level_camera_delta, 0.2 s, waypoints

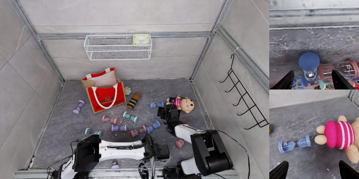R 217 804 488, 8 56 83, 99 7 -14, 90. L 48 838 221, -4 96 28, -100 -5 2, 66. Camera 897, 0 77 64, 100 1 0

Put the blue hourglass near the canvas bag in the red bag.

R493508476466524518476 L506534507502498496499
